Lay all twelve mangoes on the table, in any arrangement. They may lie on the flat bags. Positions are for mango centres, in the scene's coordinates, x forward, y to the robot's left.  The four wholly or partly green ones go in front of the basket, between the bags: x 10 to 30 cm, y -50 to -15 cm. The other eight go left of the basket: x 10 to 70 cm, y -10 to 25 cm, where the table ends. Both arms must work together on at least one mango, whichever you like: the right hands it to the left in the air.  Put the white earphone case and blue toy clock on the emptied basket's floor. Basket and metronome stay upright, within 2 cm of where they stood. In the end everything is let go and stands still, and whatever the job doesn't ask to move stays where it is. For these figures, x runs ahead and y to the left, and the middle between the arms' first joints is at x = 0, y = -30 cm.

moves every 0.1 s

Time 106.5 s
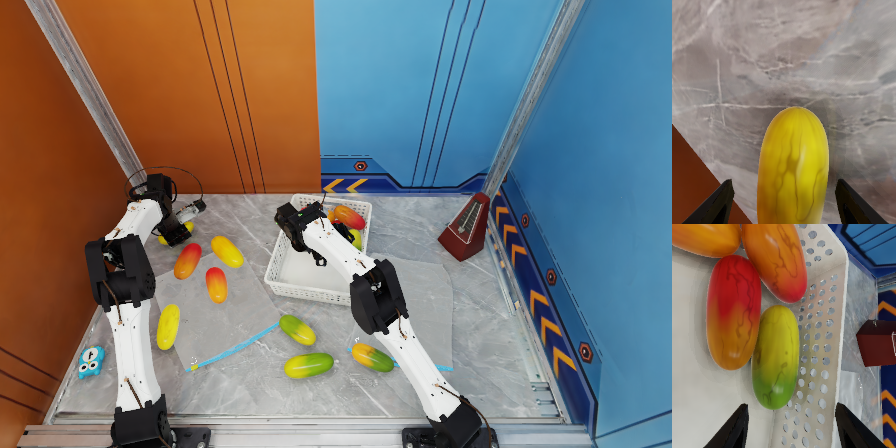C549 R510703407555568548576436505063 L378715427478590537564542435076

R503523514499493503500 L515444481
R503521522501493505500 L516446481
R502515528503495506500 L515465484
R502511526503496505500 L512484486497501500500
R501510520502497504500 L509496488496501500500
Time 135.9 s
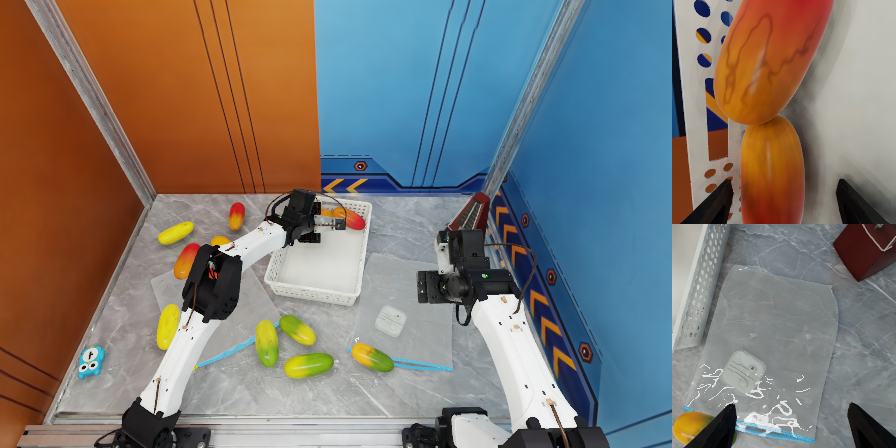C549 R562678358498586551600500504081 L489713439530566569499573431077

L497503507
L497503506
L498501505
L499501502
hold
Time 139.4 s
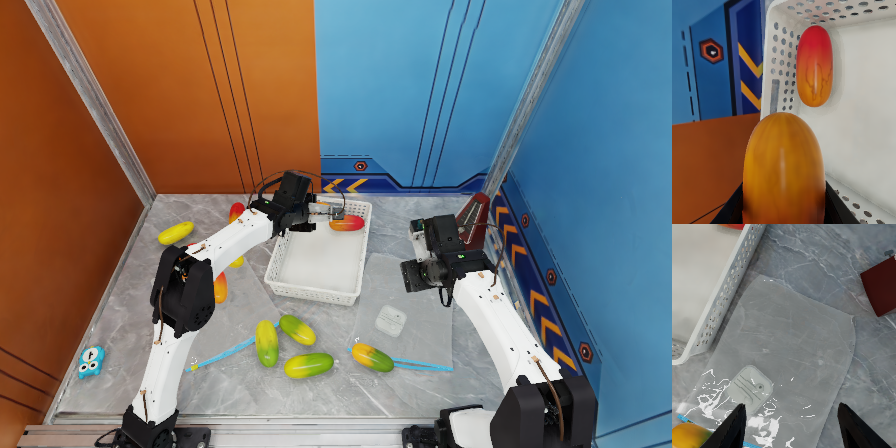C549 R551679370495586551596490525067 L486685423528568568500571430050

R457495568511474481500 L429471461493476495500
R456496569512474480500 L416484468493471495500
R457499569513476480500 L409492471494468494500
R457501568513478480500 L411495472495466494500
R458505567513480480500 L415498471497466494500
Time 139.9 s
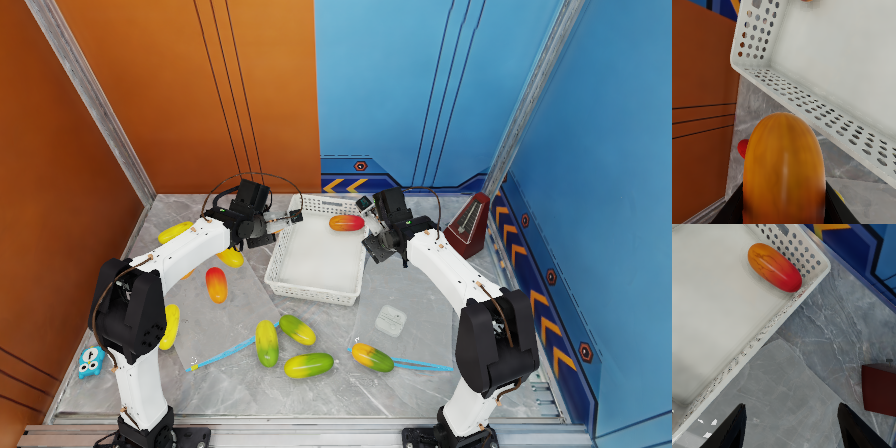C549 R532682397495580559578466552067 L453686408506577564528560425050

R457509567512481480500 L417499471498465494500
R459514565512483480500 L417502470499464494500
R459519564511484480500 L416504470500463495500
R464522556510486482500 L416506470501462495500
R468524550509488484500 L417508469501462496500
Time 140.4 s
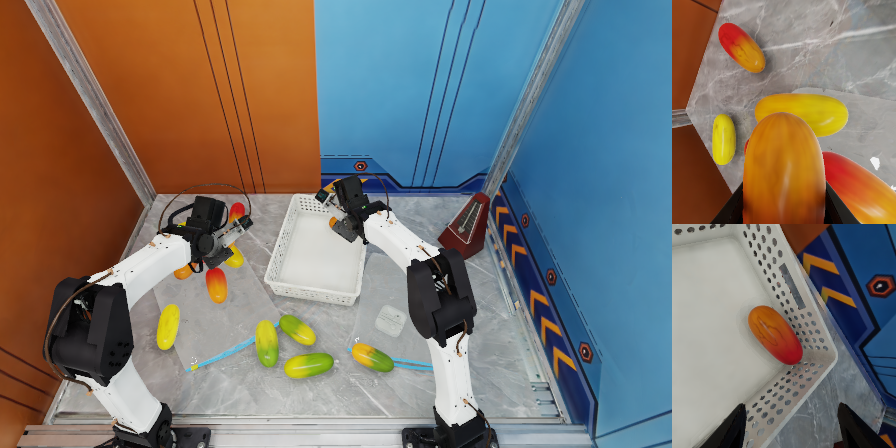C549 R514690421498573568555444562067 L420694395482582554562552442050

R478520538507491487500 L420508471502462497500
R483516530506494489500 L423508472503463498500
R491508518504496493500 L433508477503467499500
R495503510503498495500 L440508481504471499500
R498502504502499497500 L447511488505476500500
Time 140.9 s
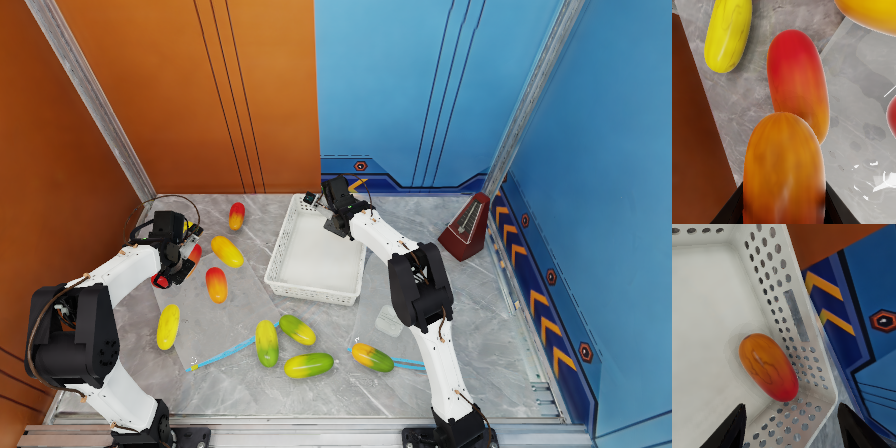C549 R509695430500570571545436563067 L392702384464585539583549472050

R499502503 L450518492505479501500
R498503502 L460523499504486502500
R498504502 L469526505504492502500
R498504501 L479521509504496502500
R499505501 L483515511505498502500
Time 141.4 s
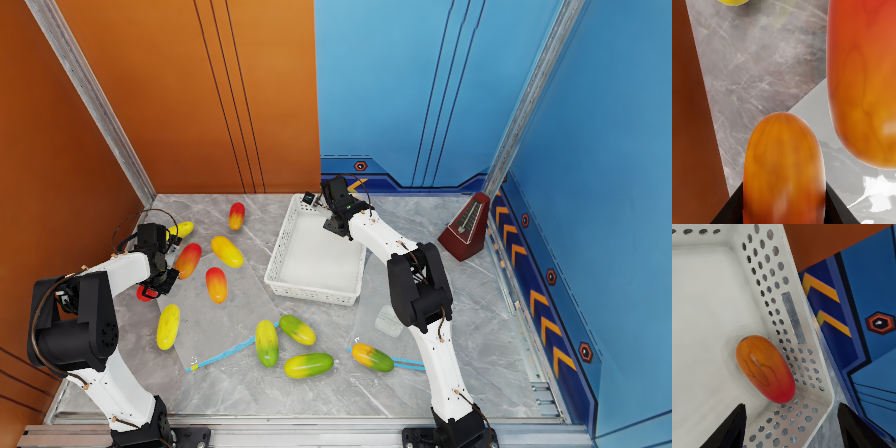C549 R508695430500569572544435562067 L379713382458585532586548485050

R500503501 L487509512505500502500
L489507510505501502500
L492504507504501502500
L495501505503501502500
L497499504
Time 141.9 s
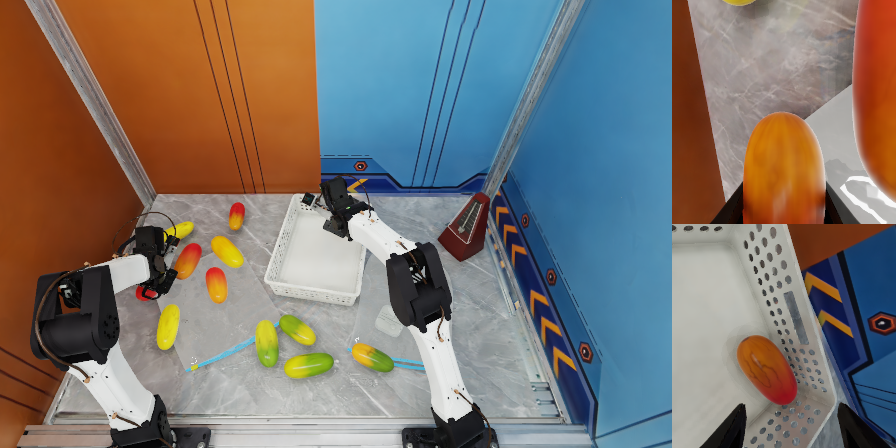C549 R508696431501569572543435562067 L377716384457583535586550487050

L497499503
L497499502501501501535
L497499502501501501535
L498499501501500501520
hold
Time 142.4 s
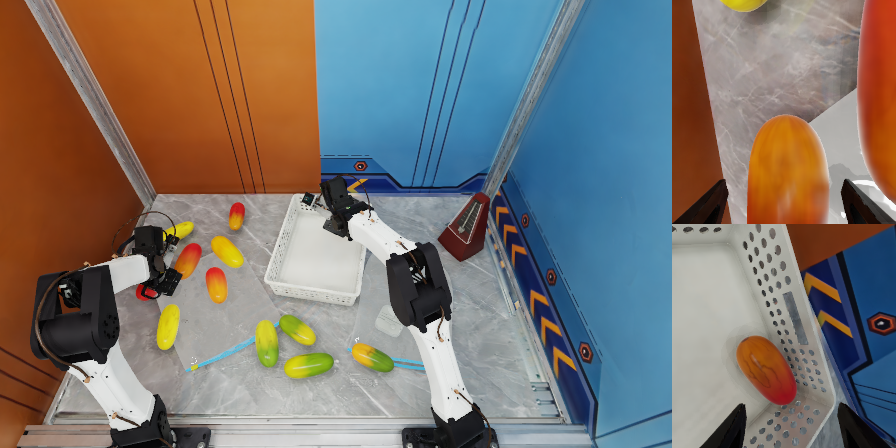C549 R508696431501569572543435562067 L376715385457583536585550487084

hold
hold
hold
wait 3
R501502500499498497517 L504490498
R501504500498497495517 L509480496
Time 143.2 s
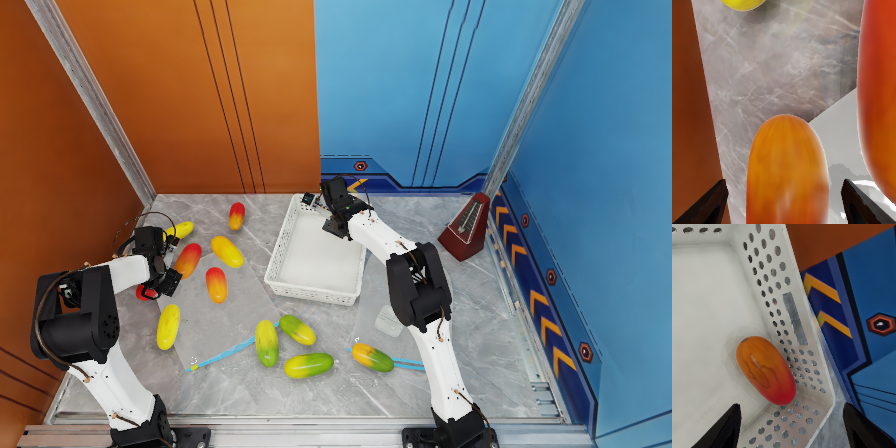C549 R508695431500569572543434562079 L376716384457583535585550486084

R503509500496493489509 L516467493
R506514498494490484500 L522454492
R509521497491486478500 L524449494
R511525496488483474500 L522452495503499500500
R512527497488483474500 L513468494
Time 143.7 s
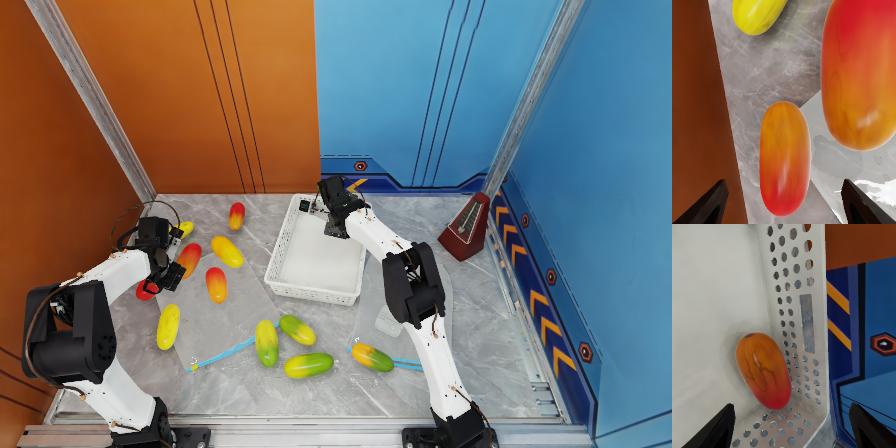C549 R508699433503572570520431570083 L383703382457583537585551485084

R514528496488484475500 L507481494
R514531497490488481500 L503488496
R513532500492492486500 L502488499
R511530501494496491500 L502487501
R510525502496498494500 L502487503503499500500
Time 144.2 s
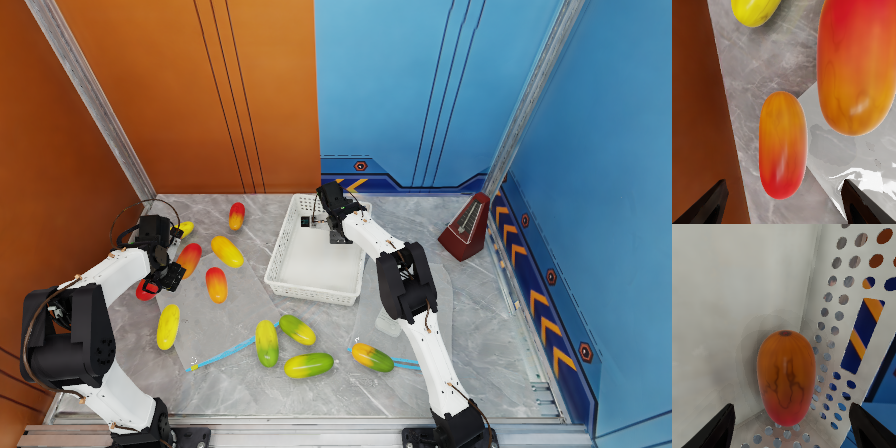C549 R509709433508577564498436577083 L384702380457583534585550486084

R508520502497499497500 L502489503
R506516503 L501493502
R506512503 L501498501
R506509502
R506506500
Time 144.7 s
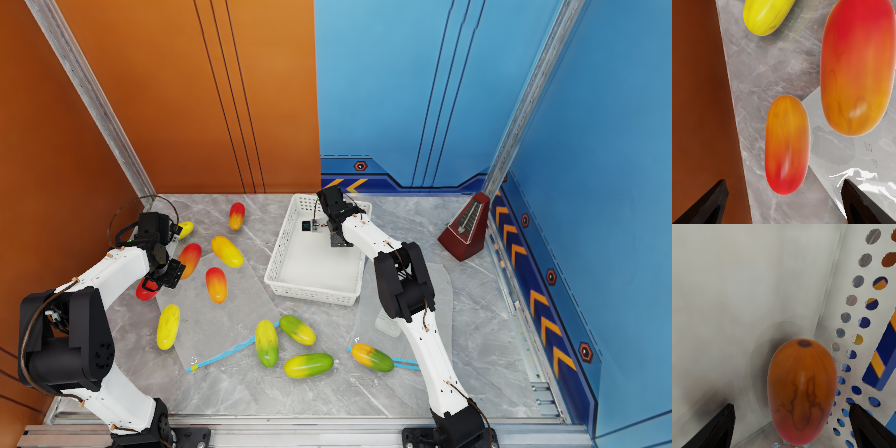C549 R510713434508577563497437577083 L385699381456583536585550487084

R505504500
R505504500
R506505500
R505504499
R504504499
R501504498
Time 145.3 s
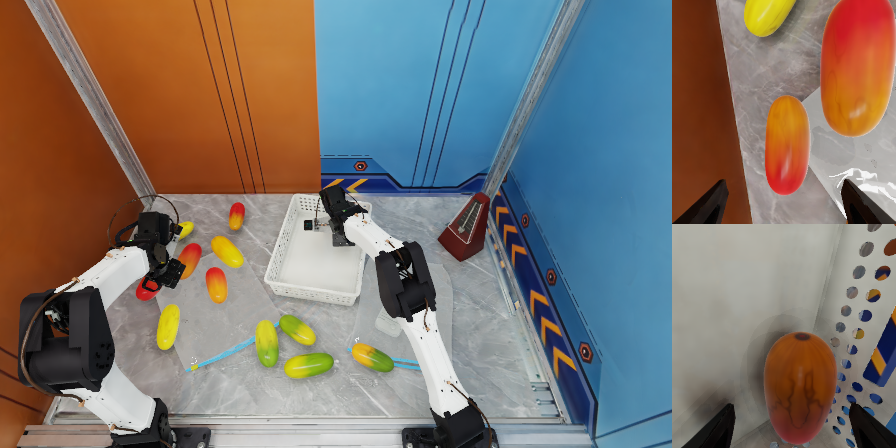C549 R511713435509577563497437577083 L385699381456583536585550487084

R499504498
R499504497
R499503498
R499502498
R499502498
R500502498
R500502498
R500502498
R500502498
R500502498
R500502498
R500502498
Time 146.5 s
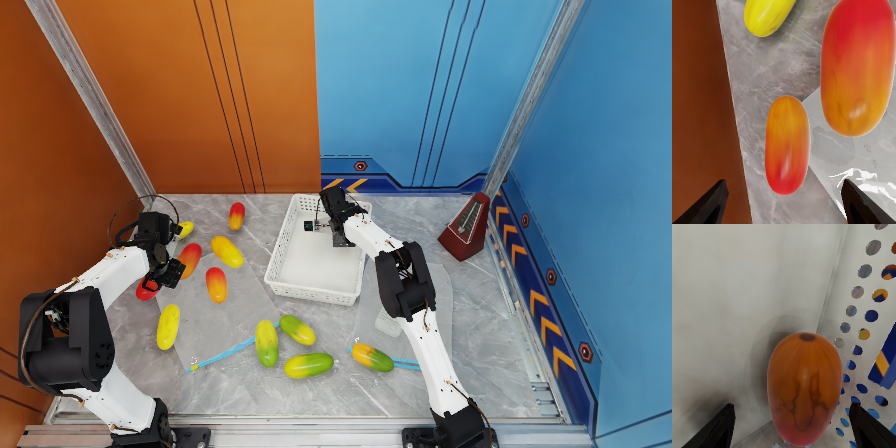C549 R512714434509577563497437578083 L385699381456583536585550487084

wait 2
R499498500
R499498501
R500499504
R500501507
R499502512501500500488
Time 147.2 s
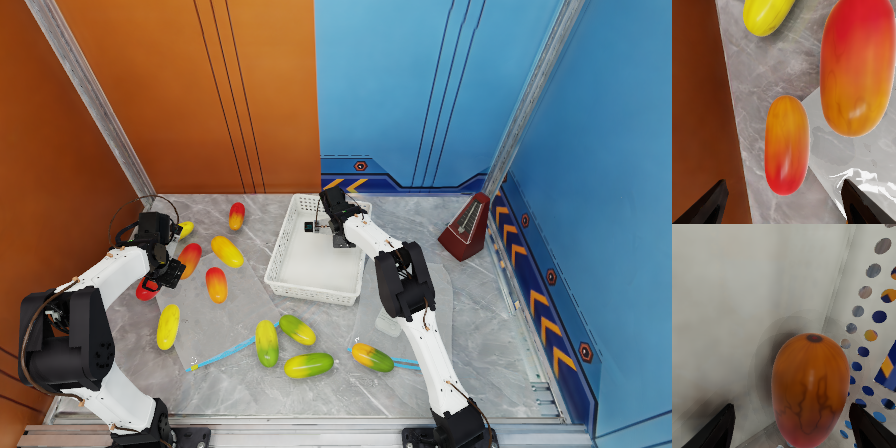C549 R511715434509578562496438578081 L385699381456583536585550487084

R499504515501500500488
R500504514501500500484
R502504513500500500490
R504503509500501500489
R505501506500501500493
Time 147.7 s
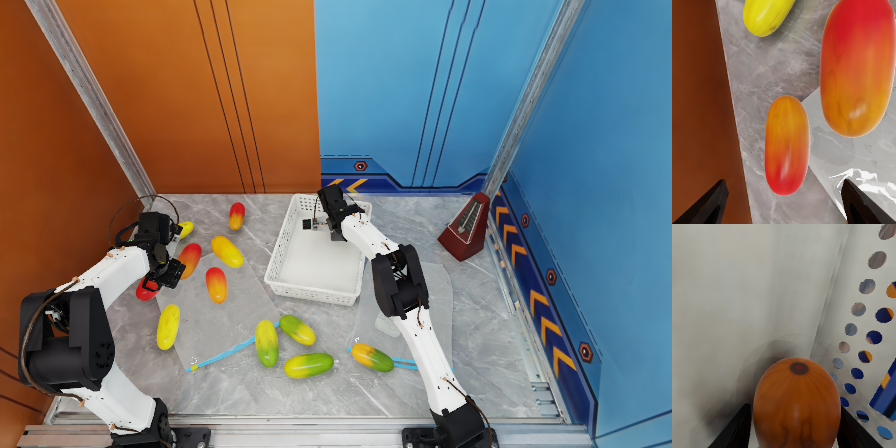C549 R510717439509577563496437577058 L385699381456583536585550487084

R505500503
R505500503
R505499503
R505500503
R504500503500501500484
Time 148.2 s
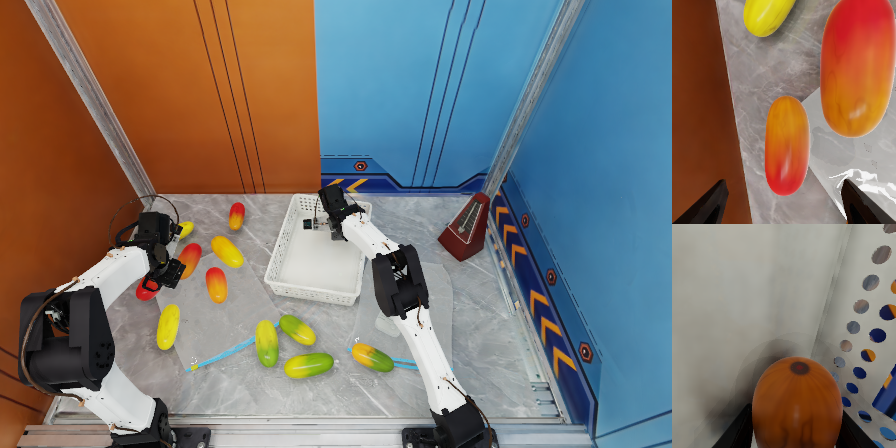C549 R511717439509577563496437578054 L385699381456583536585550487084

R503499502500500500484
R501500501500500500489
R500500500500500500491
R500500500500500500491
R500500500500500500492
R497489495 L495497489500500497500
R494478491 L490494478500500494500
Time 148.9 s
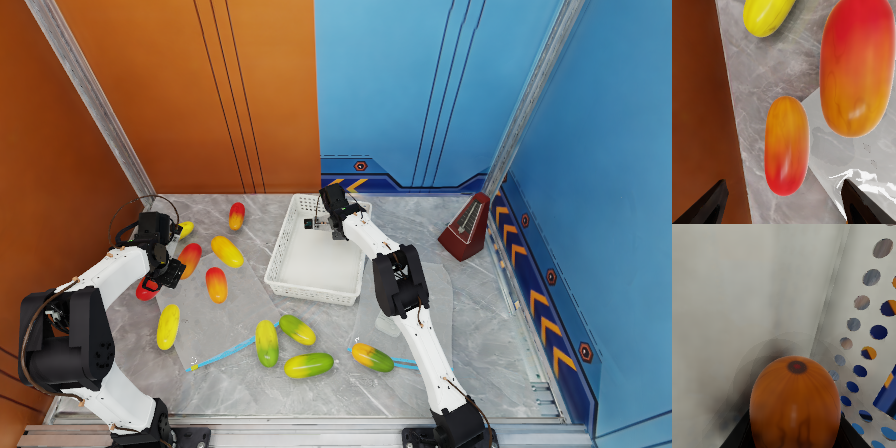C549 R511717439509577563496438578049 L384699381457583536586550487084

R490465484 L483493457502499489500
R487452477 L476493438503497485500
R483436468 L473498424505495482500
R478422463503501502490 L475503422507494480500
R475413460505501502490 L479509420510492480500
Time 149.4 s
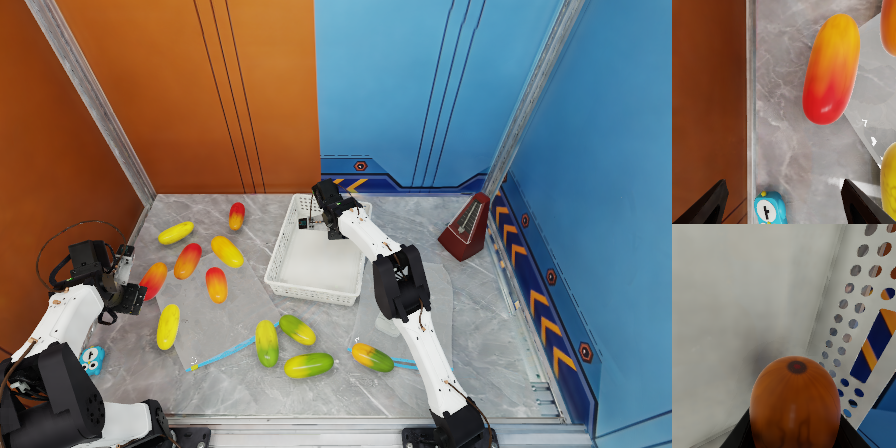C549 R507706430510580559494441580049 L369696355465585539593536505084

R475412458505501502490 L482512422512490481500
R469426451502495501490 L487512430515489484500
R462438445500489500490 L490511439517489487500
R454451438498482499490 L497510455515492490500
R447461433497476499490 L501509468514494493500
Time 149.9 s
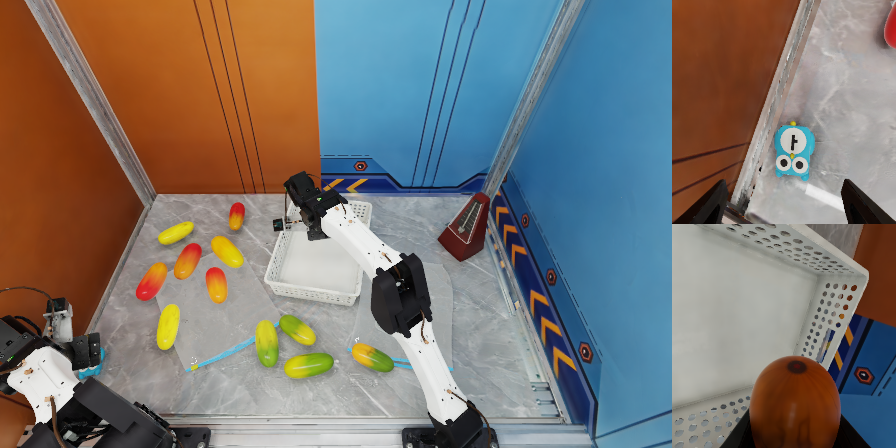C549 R491687412503581559483442580049 L358698326465583544591520535084

R444470431496472498490 L507506487510500495500
R442474431496470499490 L510504498507503497500
R442476432497468499490 L510502504505505498500
R443476431497468499490 L509502503504504498500
R443478431497467499490 L508503502503503499500
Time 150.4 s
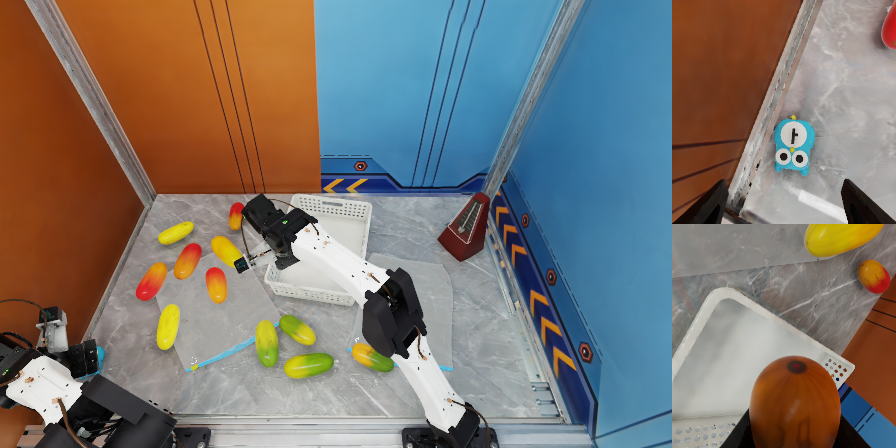C549 R468685386485586549450450571049 L359699324467581549592516536084

R443480430497467500490 L508503501503502499500
R442486432498467501490 L506503500
R442496434498468501490 L503501500
R446515439498470500490
R448530444497472500490
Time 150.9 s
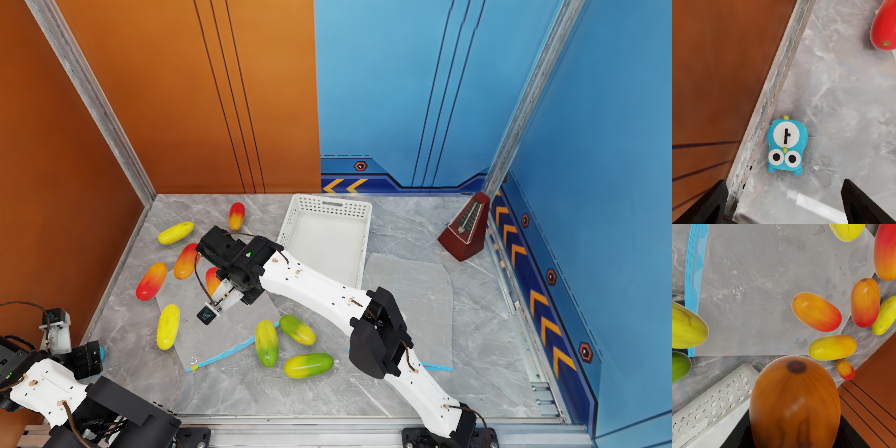C549 R446685360469588536425454548049 L360699324468580551593515535084

R454541456498477500490
R459546465498481500490
R463546477499486501490
R465543486500489502490
R470535493501493503490
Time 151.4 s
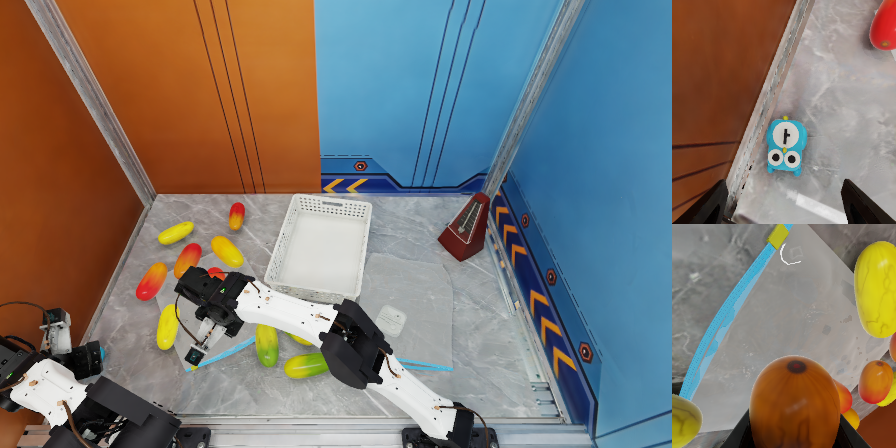C549 R433706349467591526415460533049 L360700324468580551593515535084

R472527498501495504490
R475513501502497506490
R476504501502497507490
R480500500502497506490
R482500499501498505490
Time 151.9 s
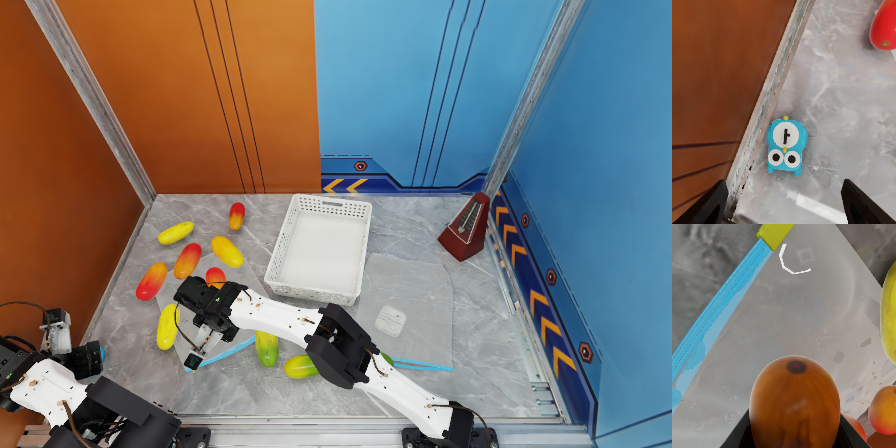C549 R428716351466590526415459532049 L360700324468580551593515535084

R486499497501498504490
R489497495501498504490
R492494495500498504490
R492494495500498503490
R493494494500498503533
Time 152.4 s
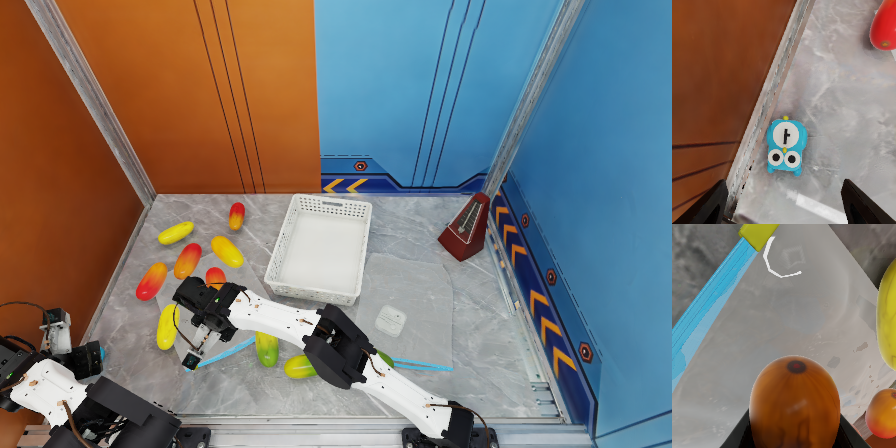C549 R426717352464590526415457531055 L360700324468580551593515535084

R493494493500498502533
R494495495500498502520
R495495495
R497495498
R498495500
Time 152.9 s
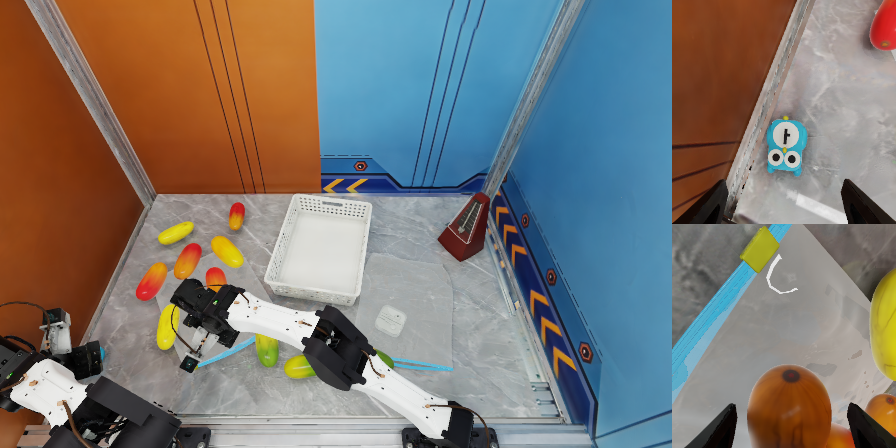C549 R425717350463590524415457530080 L360700324468580551593515535084

R499496501
R500496501
R500496501
R500496501
R500496501
R500496500
R500496500
R500496500
R500496501
R500497501
R500497500
R500498500
R500498500
R500498500
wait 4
R505487498 L498508504
R509475496 L496515507500500499500
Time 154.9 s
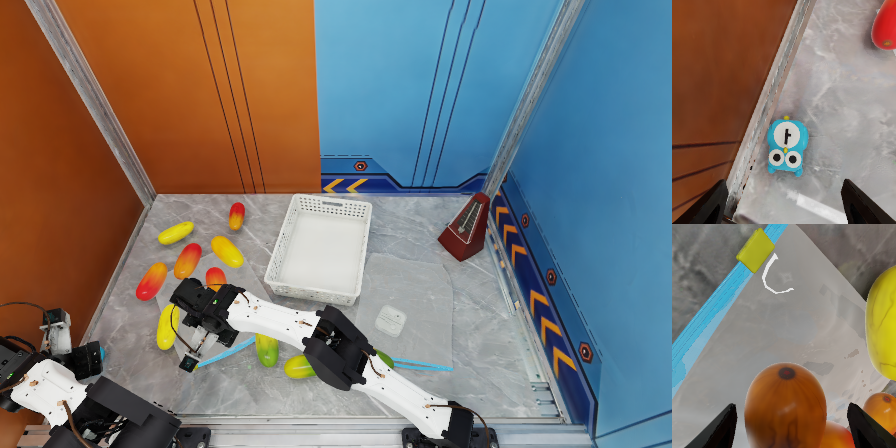C549 R425715350462589525415456530080 L360701324468580551592515535084

R515462493 L493527513
R520456491 L491533518501500498500
R522465490 L489531520
R522479490 L486525520503499502500
R516499492499500496500 L485517518503499504500
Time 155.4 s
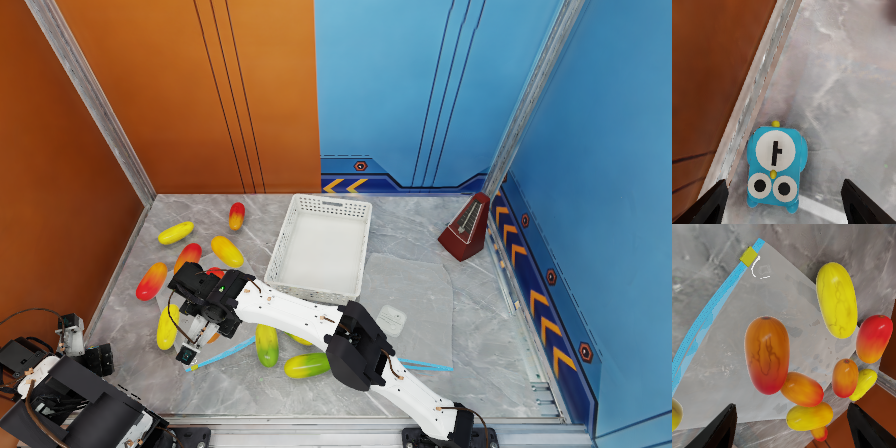C549 R430696347458587526417452529080 L359715328473582549593510535084

R512512495498501495500 L486513516503499505500
R507516498498501495500 L488511514503499504500
R506515499499501496500 L490512513502500503500
R505514499499501496500 L493507510
R504513500499501497500 L496503508
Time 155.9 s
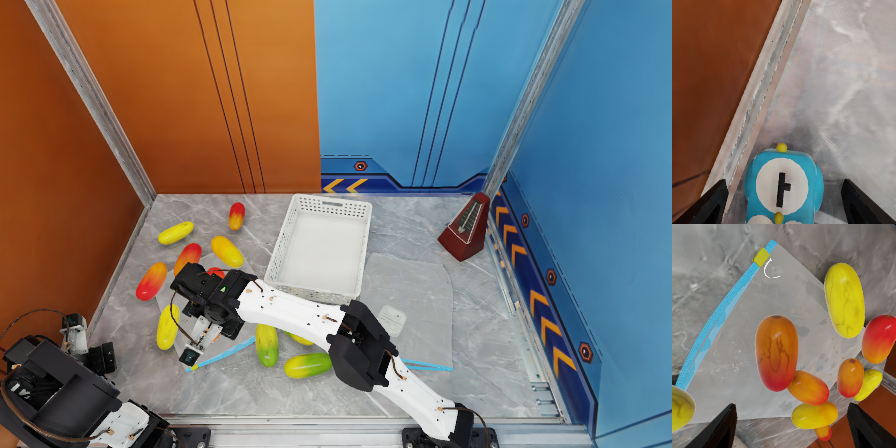C549 R432696347460588526416454529080 L355720332470581550593512536084

R504511500 L498499506
R503511500 L500500505
R501508500 L502502504
R499503501 L502502504
R499502501 L502502503
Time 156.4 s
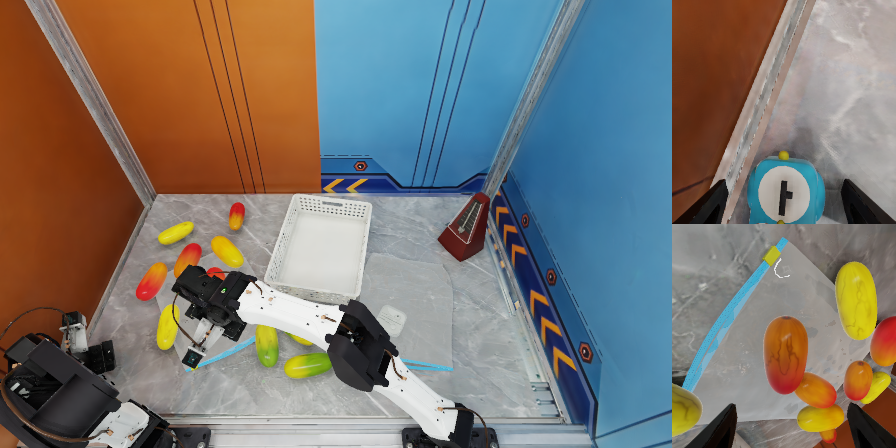C549 R433698346462589525415456530080 L355719333469580551593513536084

R499502501 L501502501
R499502501
R499502501
R499503500
R499503500
R500503500
R500503500
R500503500
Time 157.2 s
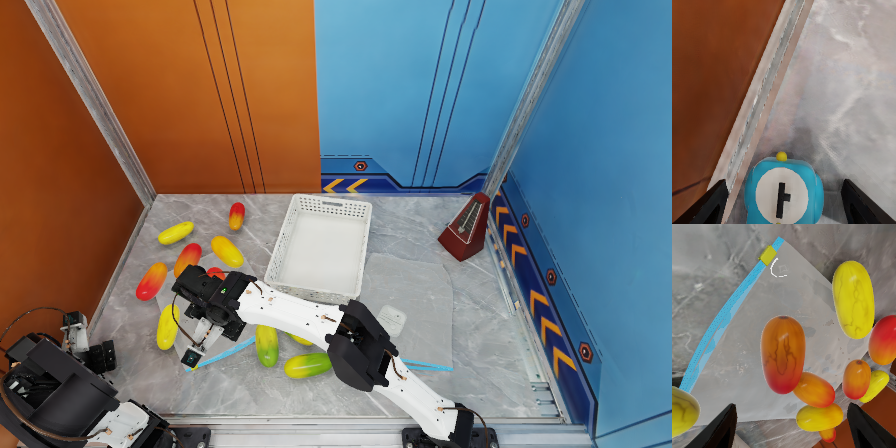C549 R432698347462589526416455530080 L355720333469580551593513536084

R500503500
R500502500
R500503500
R500502500
hold
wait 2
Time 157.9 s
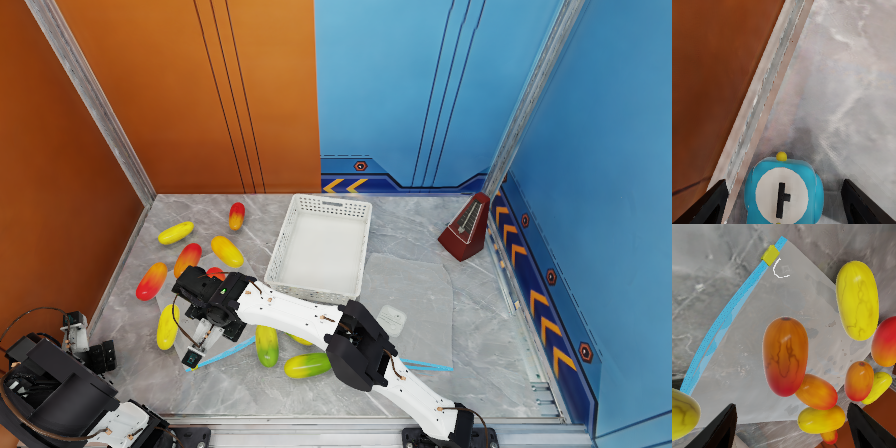C549 R432699347462589525416456530080 L355720333469580551593513536084

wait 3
L498500499500500500492
L496500499500500500492
L496500499500500500485
L496498500501500500489
L496498500500500501463
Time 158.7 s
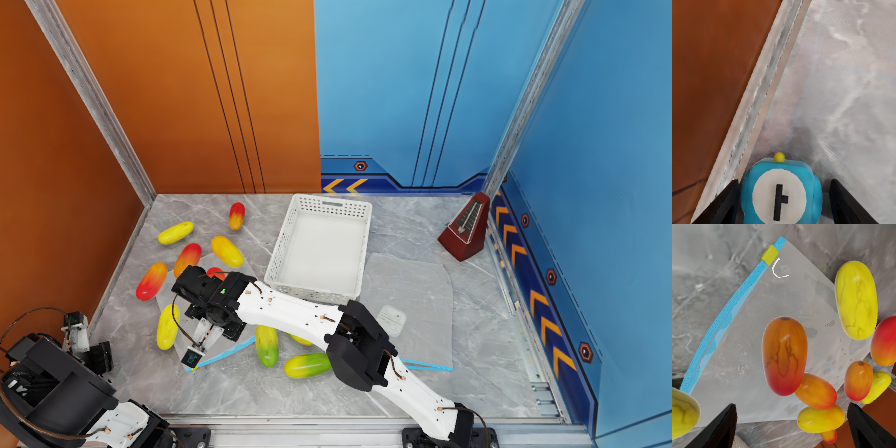C549 R432699347462589525416455530080 L355721333470581551593512535059

L496498499500500501468
L496497499500500501484
L496497499500500501491
L496497500500500501491
L496497500500500501491
